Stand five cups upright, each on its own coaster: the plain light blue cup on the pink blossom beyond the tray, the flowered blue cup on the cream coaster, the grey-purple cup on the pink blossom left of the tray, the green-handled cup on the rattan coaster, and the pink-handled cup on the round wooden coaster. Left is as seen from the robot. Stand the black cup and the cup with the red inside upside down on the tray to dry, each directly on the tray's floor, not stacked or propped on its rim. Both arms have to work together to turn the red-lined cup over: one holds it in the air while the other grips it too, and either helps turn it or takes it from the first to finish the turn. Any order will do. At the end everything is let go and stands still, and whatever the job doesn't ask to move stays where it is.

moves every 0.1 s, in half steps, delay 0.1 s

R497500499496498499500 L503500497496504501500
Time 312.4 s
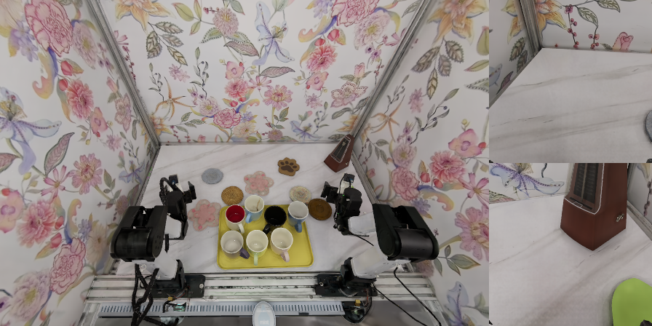C548 R602692388520532593597504478090 L421688388472522594596505527090

R497498497493494498500 L508500493490508501500
R492492494487490498460 L520496483482514504460
R489480493484486497460 L532490477478522505460
R484472490479482494460 L544492467471526507460
R480474485475480494480 L550504460463528508481
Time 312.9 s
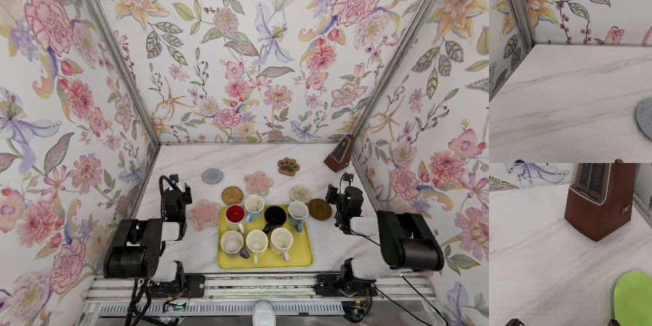C548 R600691386516538591598502482047 L424685385478527594597507521046

R477480476468480494489 L557508454459530509490
R475486470465480495500 L562504452458532507500
R474482464463478495500 L562496446456530508500
R472480459461478496500 L563492441456530508500
R469476456461478496500 L562488433457530510500
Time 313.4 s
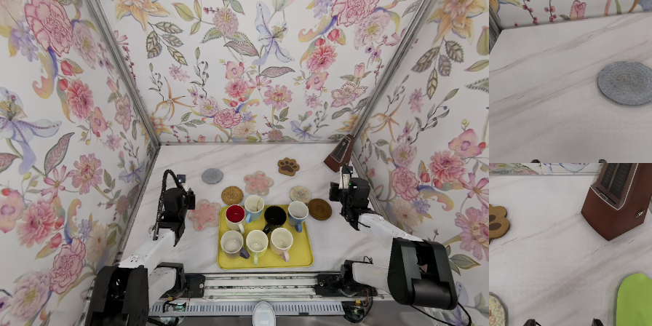C548 R597683383507550586600496494031 L435682377493543590599513502032

R467472452463478495500 L560488426455528511500
R474484458467482496500 L543496438463522508500
R470484455469482495500 L540494436463520508500
R465482452467480496500 L541490432465520507500
R466474454472482497500 L541480434469520508500
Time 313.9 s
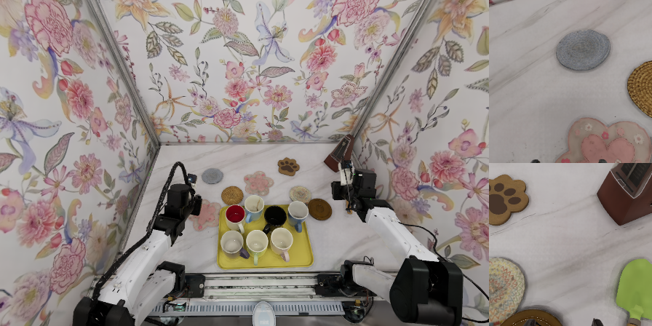C548 R593677377501565576600493504031 L446678367505561579597515482032

R464464455474480498500 L545470431471520507500
R460468450473480496500 L541474427470518506500
R460472450472480497500 L538478429471516507500
R455476447472480497500 L536482425469514508500
R457480447469482495500 L536486423467512509500
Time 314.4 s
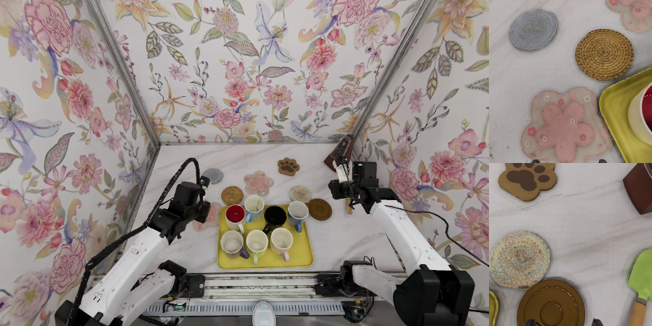C548 R586670372494575566598493517031 L458672355517573566592513462032

R458488449469482495500 L533488428470512510500
R458496449467484494500 L535494427470512510500
R457504447467484494500 L535500427470512510500
R463506451468486494500 L529502436474510511500
R467512458470488493500 L526506445474508511500
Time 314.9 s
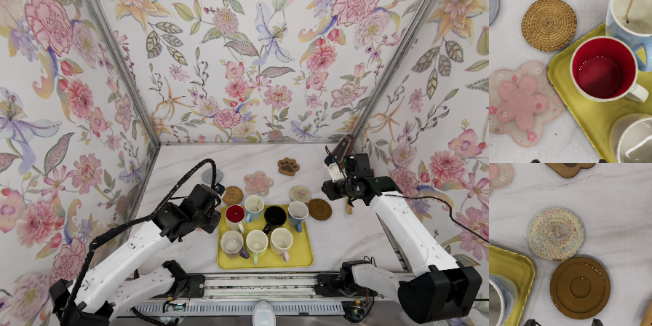C548 R576666365487584553595495531031 L470671341523585548584508446032

R474516464473490494500 L521510455477508507500
R475516468475492494500 L522510463479508507500
R481514473479494494500 L520508466480508504500
R489506480486498496500 L513500477486504502500
R495506485489498497500 L510502484490504501500
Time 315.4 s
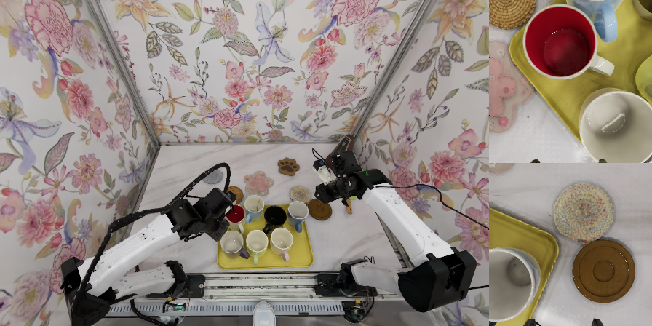C548 R570669361485591539592498540031 L476675334522591534579504439032

R498508488489498497500 L505504490492504501500
R495510491489498497500 L507508489490506503500
R495512491489496497500 L508512491490506503500
R493510492491496497500 L508512493490506503500
R493508492491496497500 L508512493492508502500
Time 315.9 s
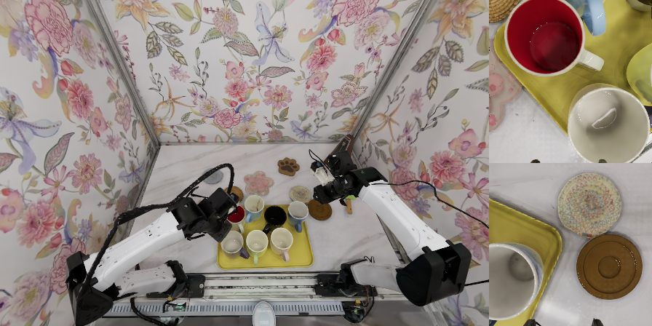C548 R569672360486593534591499541031 L477677332522593529578501437032

R493508492491494497500 L508512493494508502500
R496504493493496498500 L507508496496506501500
R498500492495496497500 L503506497
R499496490 L501506496
R499496490 L499504496
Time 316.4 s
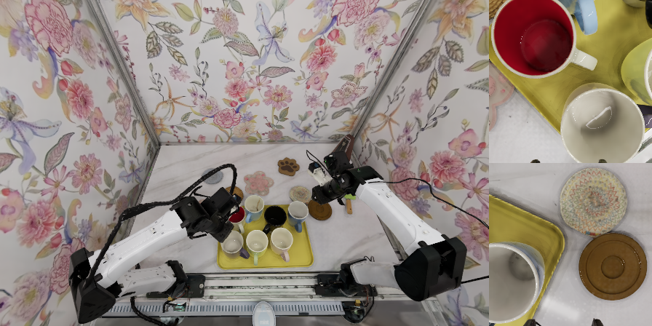C548 R568674360486594532591499542031 L479678332522594526577500436032

R499496490 L499504496
R499496490 L499504496
R499496492 L499504496
R500496494 L497502497
R501498496 L497502497
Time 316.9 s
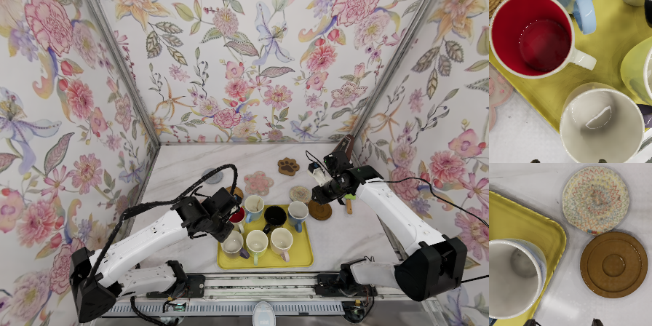C548 R568673360486594531590499543031 L479678332522594526576500435032

L497502497
L497502497
L497502497
L497502497
L497502497
L490528495
L484554495
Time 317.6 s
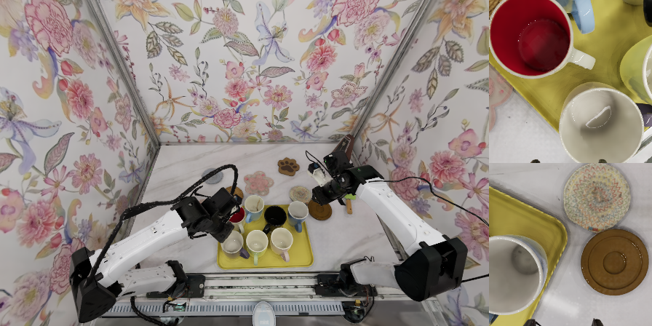C548 R568673359486594530590499544031 L479679332522594525576500435032

R482524497 L485568499
R464548493 L497560511
R468550492 L511530522508498491500
R476558497501508502500 L523536530509498489500
R480554511505510503500 L531548538509498489500
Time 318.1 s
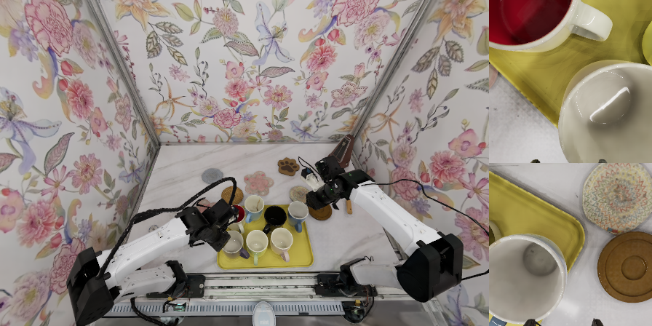C548 R562678356485595528588500548031 L475692329518596522575501434032

R483550512505510503500 L526552536506498492500
R483562520504508501500 L523538532506498492500
R487574532504508501500 L525518532510498491500
R490576533503508501500 L519512525508498491500
R492564528504506501500 L513508521506498494500
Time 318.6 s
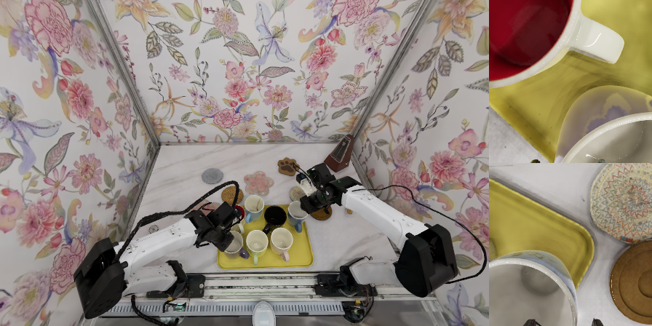C548 R559689358486595528589500545031 L478701332519596522575500434032

R494544525507506502500 L510502518506498494500
R496528520508504504500 L508498516504498494500
R498522513505504503500 L507498515505498496500
R502516506 L504496513
R503516501 L504496511
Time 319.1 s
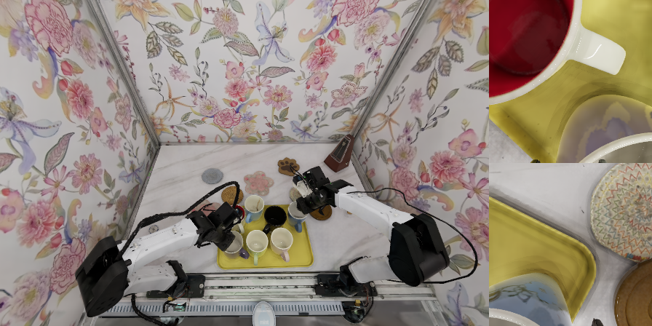C548 R558695362485594530589500545031 L479702333521595523575500434032

R504516499 L503498510503498497486
R505516496 L502498508501498497486
R505514496 L502498506502498499492
R504508499
hold
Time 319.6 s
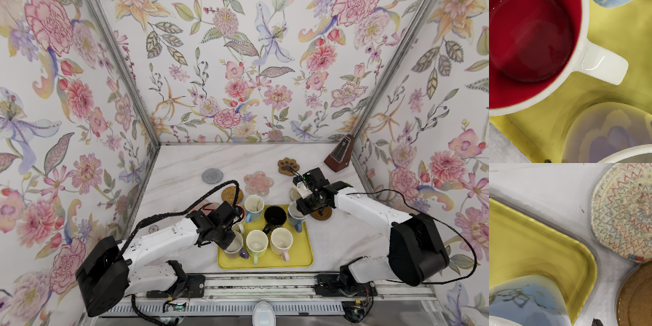C548 R558697362485594530590500544031 L479702334522594525575500434019

hold
R500500500499502498486 L500500500500500500482
R502500499499500498486 L500500500500500500482
R502500499499500498493 L500500500500500500492
L501500497498500501492
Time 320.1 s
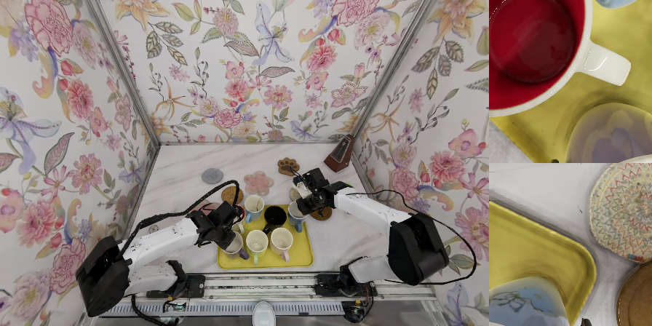C548 R558697362485594531590500543018 L479702335521594525576500435009

L501500497497500499492
hold
R500498500500500500482 L497490499
R500498500500500500482 L491478499
R503490501500500500491 L473462502
R505482503500500500491 L459444505
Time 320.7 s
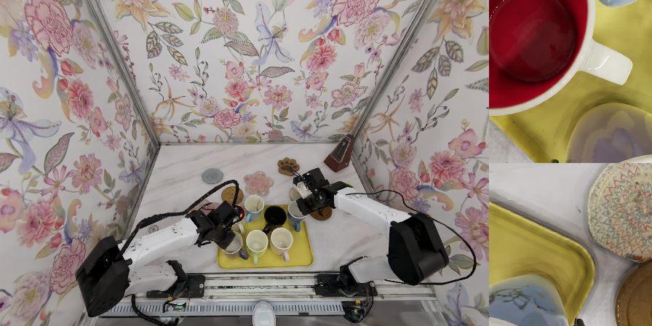C548 R558697362486594531590500543010 L478702334520595524576500435009

R508468512500500500491 L449428519
R511456520 L449420529506506494492
R509450529 L452432526505508496492
R510444543506498504491 L452442528504508499492
R512444549506498504491 L452448533501510497492
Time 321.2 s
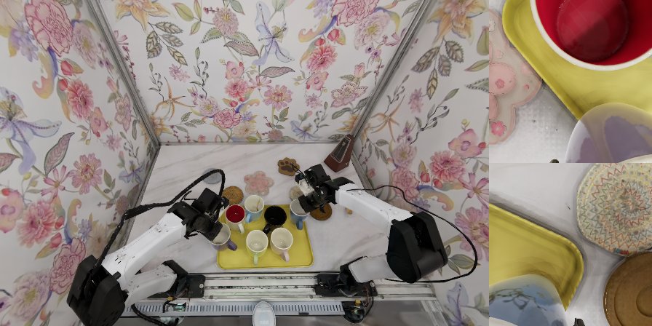C548 R561694363488595529591498542010 L466693339518595525579501439009

R511446551504498505491 L452448541503508495492
R510448558504496507491 L454452551503504495492
R512450561504496507491 L457458556504502494492
R512454561504496507491 L462462557504500494492
R513462565504496507491 L464470564506496494492
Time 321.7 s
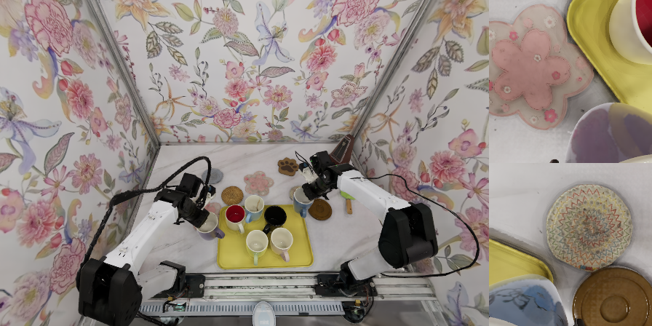C548 R566687374490595529592497540010 L454688348516596525582501443009

R511470566504494507491 L467474572506494494492
R509474566505494509491 L469478573506494494492
R509486565505494509491 L477488579511490494492
R507490559507494508491 L486496578515488493492
R503494554507494508491 L491500575515488493492
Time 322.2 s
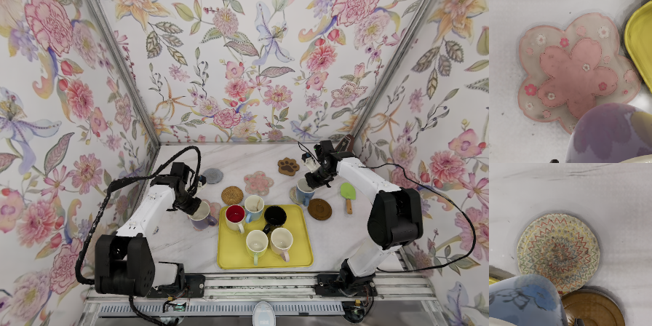C548 R571687385491596528592497540010 L445689359513597523587500450009

R500490551509496508491 L491496568515488493492
R495482544511496509491 L495486556515490493492
R493480542514496510491 L501484548515490495492
R493480538514496510491 L502488539515490495492
R494484540512496511491 L503492535513490496492
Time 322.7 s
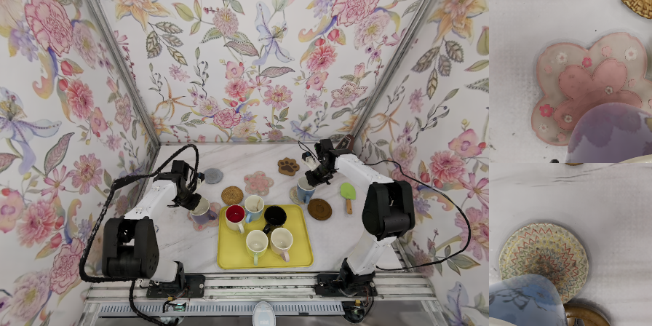C548 R573691389491596526592498540010 L443694366512596524590500456009

R493484538511496509491 L502498531511492496492
R492482539513496508491 L502502525510492497492
R491480537513498508491 L502506520508492498492
R491480537513498508491 L501510516506492498492
R492480534513498508491 L501508515506494498492
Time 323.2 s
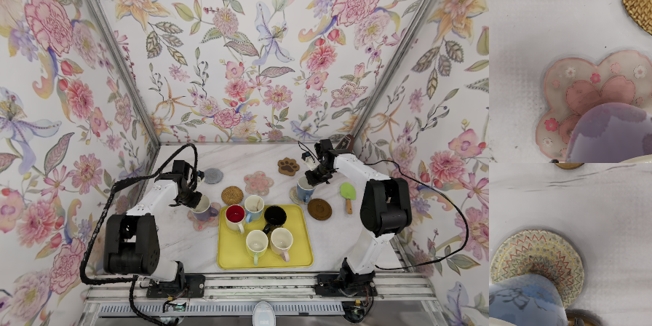C548 R573693392491596525592498540010 L443695369512595527591500460009

R492478532513498508491 L501502515506496498492
R492474528513498508491 L502494512508496498492
R492474526511498509491 L502492512508498498492
R492474526511498509491 L504490511508498498492
R491474524511498509491 L503490510506498498492
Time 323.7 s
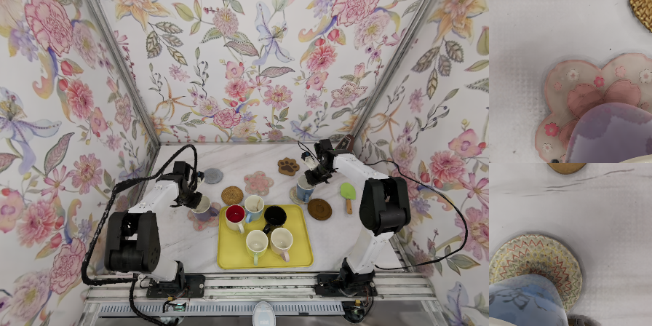C548 R573694393491596526592498540010 L443697370512595528592500461009

R492476521511498507491 L502490508
R492482515508498506491 L502492506
R494488508506498504491 L502492506
R497492503 L501492504
R501494502 L503492503
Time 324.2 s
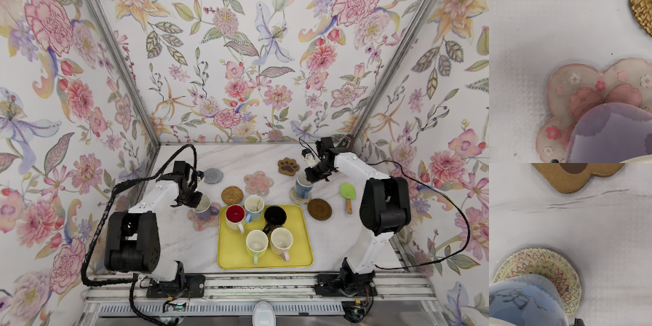C548 R572691396487595530591499541010 L443697371512595529593500462009

R500496500 L503494501
R500496500 L501494502
R500496500 L501494502
R502496499 L501494502
L503496501
hold
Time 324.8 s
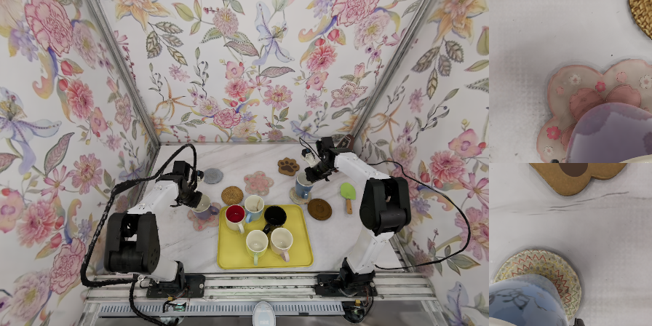C548 R572691396487594531591500541010 L443696371512595530593500462009

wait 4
R501504496 L501504502
R499510492 L503510501
R501518491499500498491 L503514503
R501528489 L503520501
R501532489 L502526499500500500492
R501534491 L501532496
R500528494 L502536493
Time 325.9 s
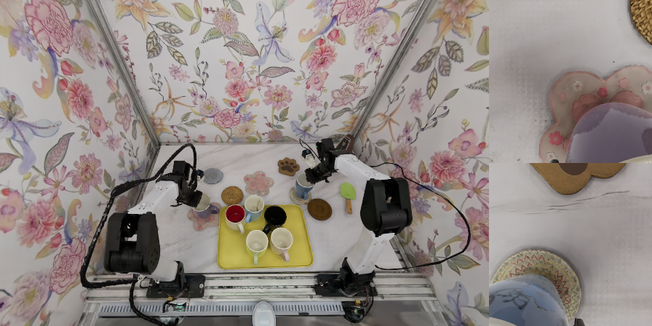C548 R572693395487594532591499541010 L443697372512594532593501463009

R500522494 L501536496
R501518496 L501532496
R500518494 L501528496
R501518491495500497522 L502526493
R501518491495500497522 L502526493
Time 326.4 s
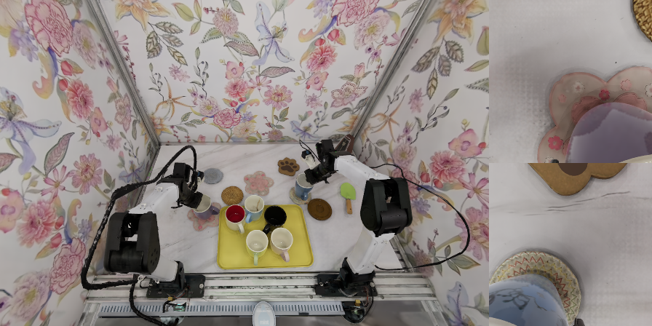C548 R572694396486594532591499541012 L443698372512593533593501463009

R501518491495500497518 L501526491494500500492
R502520487493500498500 L501526491494500500492
R502518487493500498500 L501522491494502500492
R501514489493500498500 L501514496
R501496491 L502506499498502501523
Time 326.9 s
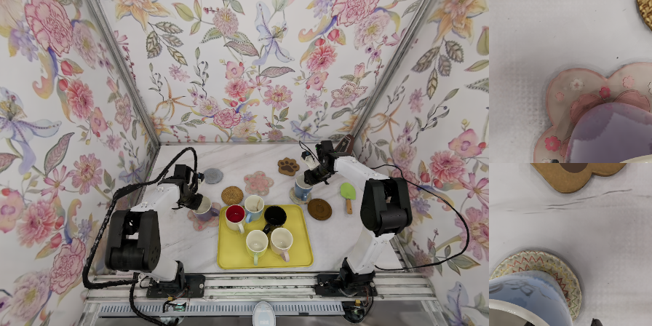C548 R572695395486594532591499541031 L443701371512594531593500463009

R504480488 L502500499500502500523
R507452483 L499488496500500500518
R509420482 L494476489
R506420487 L494476487
R482418470504490501500 L492446482
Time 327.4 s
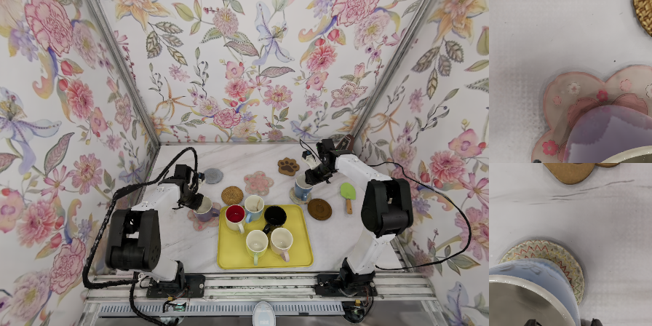C548 R573690393487594530591500541031 L444701371513594532593500462031

R456428449503480501500 L488418477
R434442440501476504500 L497416472499504503500
R417452441504472505500 L507430464497510503500
R416466443502474506500 L512456454490514503500
R441486454497482503500 L509476457489514504500
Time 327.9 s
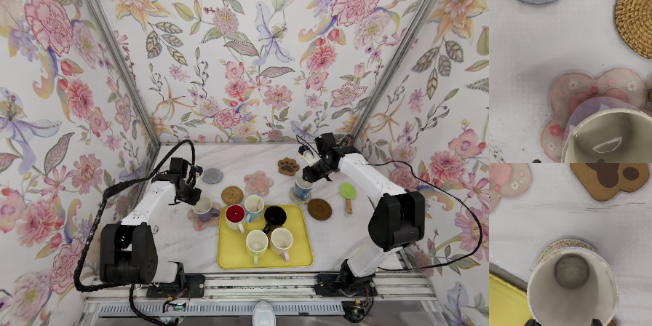C548 R563677387482592534586498551031 L444688370514593535592501461031

R440498459497484503500 L518472458490516503500
R434504460499484504500 L525464460493516504500
R421504457499482504500 L531456458495518504500
R434496471504486505500 L522462465497514503500
R434494479506490506500 L522468463497514503500
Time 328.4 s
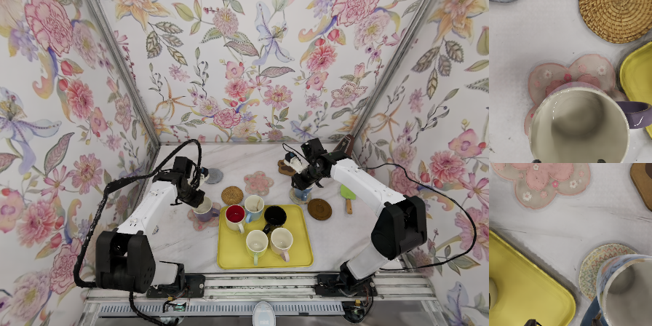C548 R549677378476592530577499563031 L450684365517593531588500452031

R431500481506492506500 L525472462495516504500
R419504478506492506500 L533468460495518504500
R434502484506494504500 L523470467497514503500
R437504489506496504500 L523470467497512503500
R438508491505498503500 L523470467497512503500
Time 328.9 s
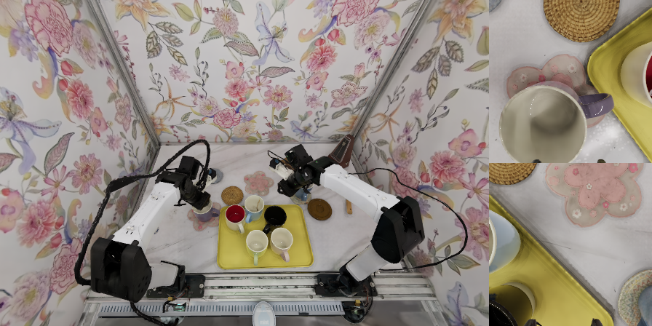C548 R535677372470591529570500571031 L457679361520594529582500443031

R436514490505498503500 L527470466497512503500
R436520490503498501500 L522472470497510503500
R458522499 L509478476497504503500
R468522506500502500500 L505480477497504503500
R473520507 L504482480
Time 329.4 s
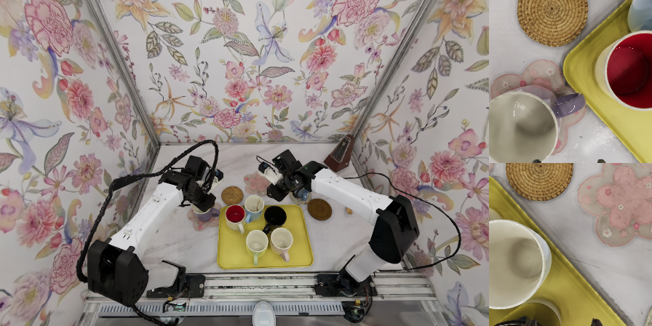C548 R524678368466589530567501574031 L463676357523594527577500436031

R470518506502500499500 L504480480497504505500
R470518504502498499500 L503480482
R474518504 L499482484
R477514506 L497484484497500505500
R477514506502500499500 L495484485497500505500
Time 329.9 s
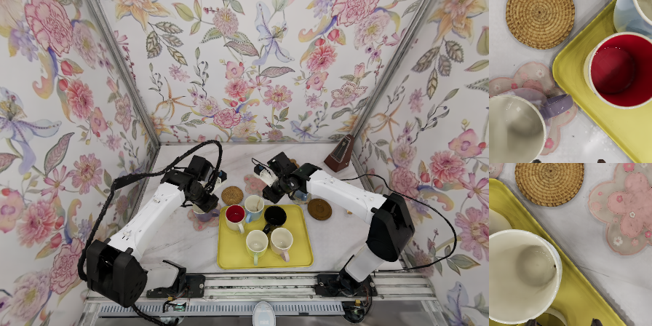C548 R520679367465589529565501576031 L466675355524594525575499433031

R475514506 L495484485499502504500
R480514509 L494486487
R484512509 L492488488
R489508512 L490488489
R491506511 L488488489
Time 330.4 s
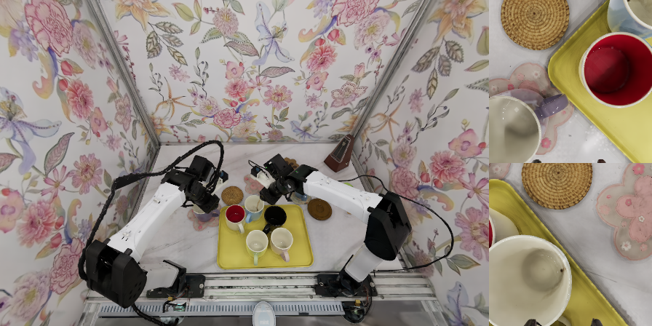C548 R517681366465589529564501577031 L467674355524594525574499432031

R491506511 L489488491
R491506511 L489490493
R492504509 L491494497
R494498508 L493500498
R494492506 L496502499
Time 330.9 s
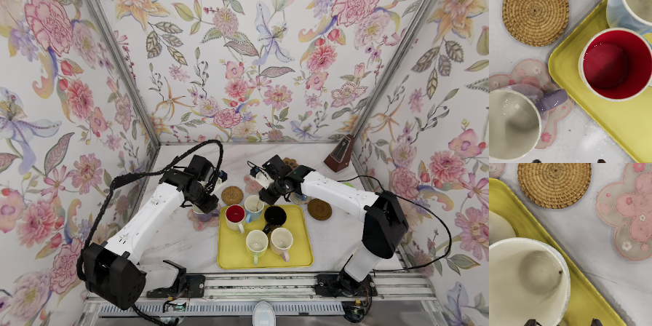C548 R517683367466590529565500576031 L466672353523594525574499432031

R496490506
R497494503
hold
hold
hold
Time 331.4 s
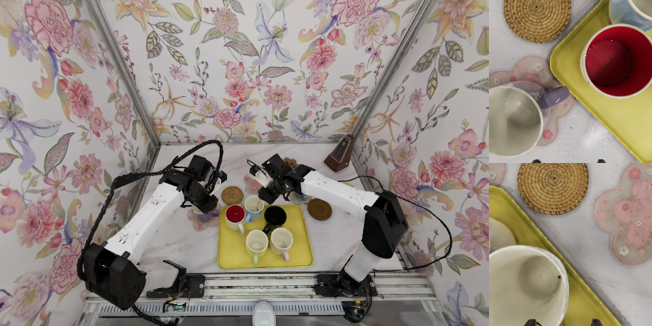C548 R516681368466589530566500576031 L465673353522594524574500433031

R492526502
R482550508500498500500
R474574517
R473590519
R480576517
R483556514
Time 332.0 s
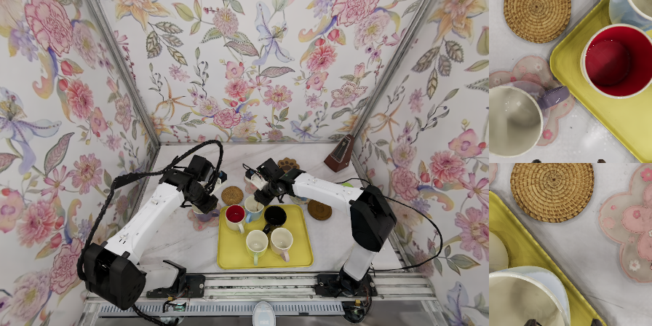C548 R512691371466589530565500576031 L465673353522594524574500433031

R492528507
R496516501
R503514495
R506518492
R508518491
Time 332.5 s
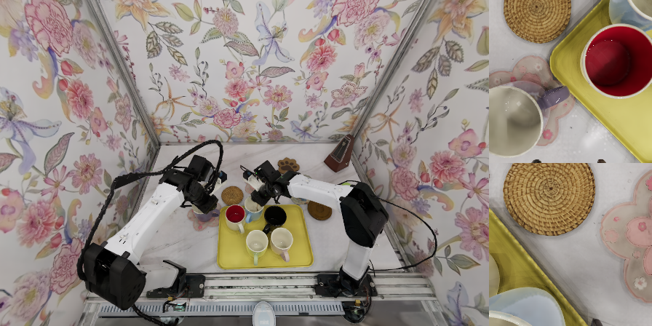C548 R509694373464588531565499576031 L465673353522594524574500433031

R510518491
R508516491497500497487
R504510494497500499487
R501504497500500500492
hold
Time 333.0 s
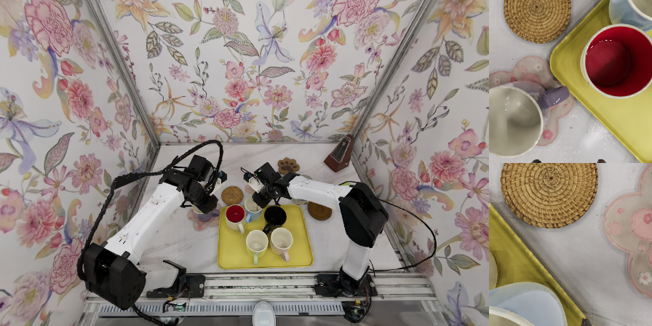C548 R510697372465589530565500576019 L465673353522594525574500433031

hold
hold
R500498500500500500481
R500498500500500500481
R500500500500500500489
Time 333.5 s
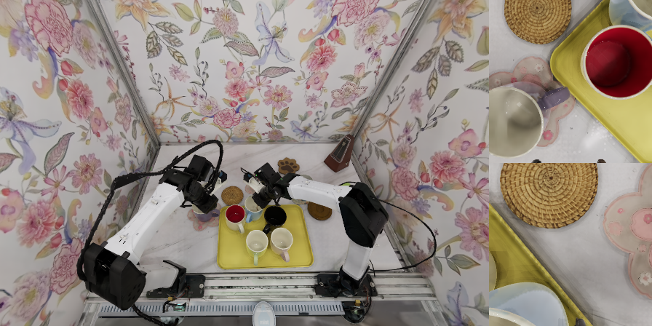C548 R510697372465589530565499576011 L466672353522594525574500433031

R500498500500500500489
R500500500500500500489
R502488499
R502474499
R502448506 L512502492
R504422511 L522504484
R503402535 L537506471
R501390554506498504490 L543508465
R505402559504498507490 L538512462501494502500
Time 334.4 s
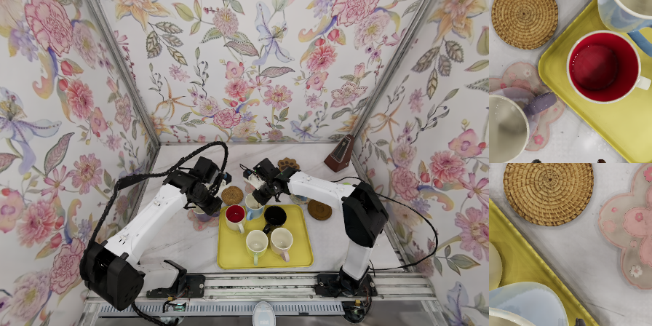C548 R511690373468590529565499576011 L471672351524594524572500430031

R514434569501500504490 L538514462499494503500
R519460572 L538516462499492503500
R517470579496498501490 L542514461499494503500
R510470556 L524514475499492503500
R508470556502498506490 L524516477499496503500
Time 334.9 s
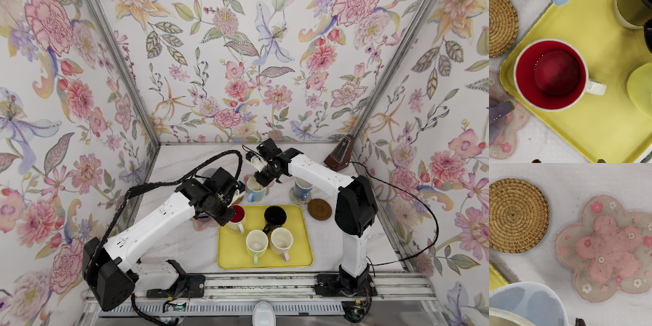C548 R514682389470590531568497573011 L482673342526594523569499428031

R505474561502498508490 L529520474499500504500
R505480580503498510490 L539524466499504504500
R505480566503498510490 L529524474499504504500
R510490564502500508490 L527528479500502506500
R507494554502500508490 L527528481500502506500
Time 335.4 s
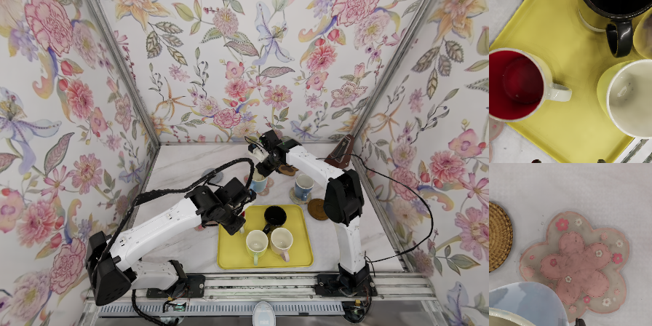C548 R517685401471591531570497571011 L490674336528594521565498424031

R500494559505498509490 L531530479500502506500
R502494556505498509490 L529528480500504506500
R500484544506498511490 L516524491
R497478537506498511490 L510524497
R495476529508498510490 L506526500501496504500
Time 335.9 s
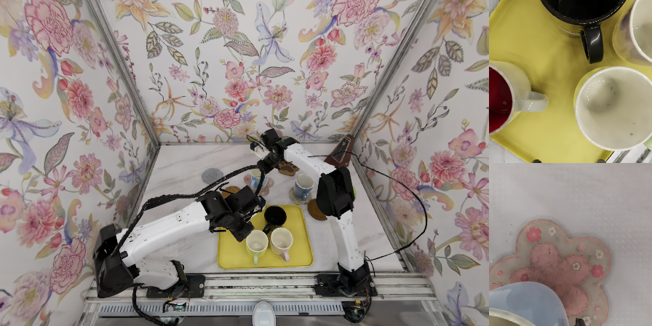C548 R519691410473591531572498569011 L497676332528594520562498421031

R493478530508498510490 L506526498502496506500
R494480527508498510490 L504528499502496506500
R494480532508498512490 L502526499502496506500
R495476535510500511490 L500526500500496506500
R493474536510500511490 L500526500500496506500
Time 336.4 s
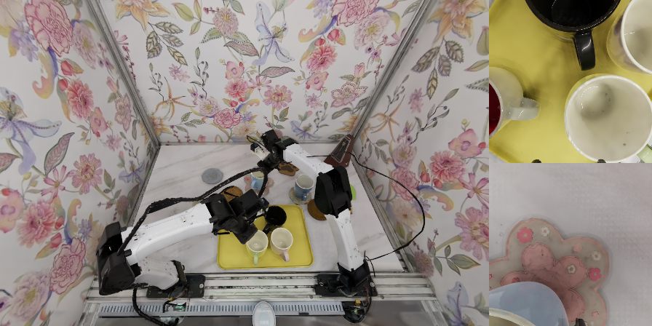C548 R520694411474592530572498569011 L500678331529594520562498422031

R491472537511500513490 L502526499500498506500
R492468532511498513490 L498522501502498506500
R492464528510498511490 L494520502502498506500
R492460526510498511490 L490518503502496506500
R489460525510498511490 L490518501501496508500
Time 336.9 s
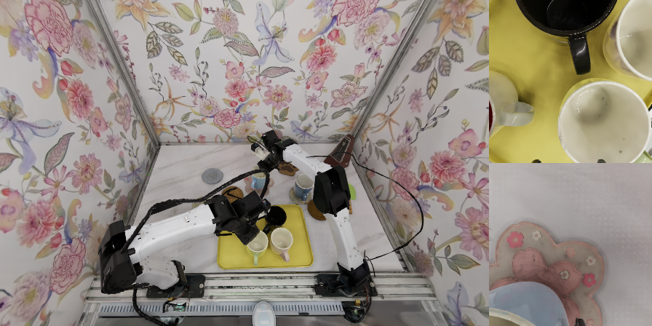C548 R520696413474592530573498568011 L502679330529593520562498422031

R490462522510498511490 L488518502501498508500
R492464520510498511490 L488518502501498508500
R493466517508498510490 L488516502500498506500
R494472515507498508490 L492510501
R494476508506498504490 L496504501
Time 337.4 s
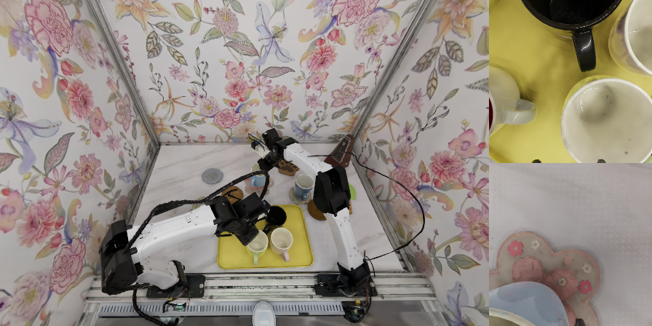C548 R519694416471590532573499568011 L501681330527594521563499422031

R496488501
R497496497
R499496496
R499496496
R499496496
R499496496
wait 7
R501504497 L508524506
R503510497 L515550514
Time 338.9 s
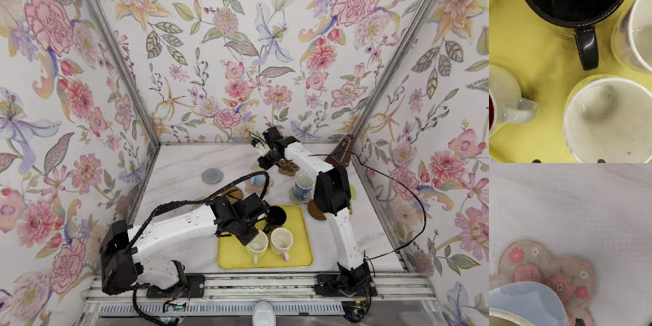C548 R519692417469589534573499569011 L500682331526594521563500422031

R503516497 L521572520
R503518497 L529578524
R501514502 L532556525504502492500
R499508504 L531536524505502490500
R497508505506502504490 L525512519505502490500
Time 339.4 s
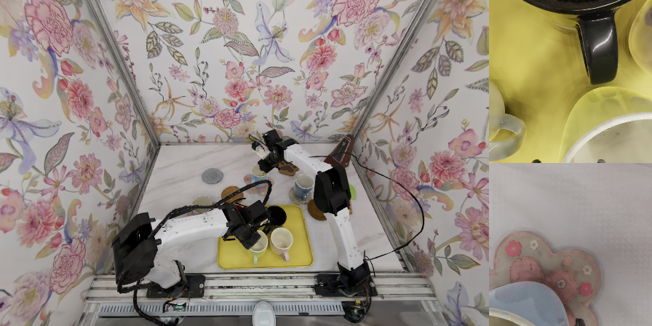C548 R520696415470590532573500569011 L502696332522596519563501423031

R497508505 L517504513504502492500
R499506504 L511500509
R499506504 L506500506
R499506503 L504500505
R498506501 L501500504
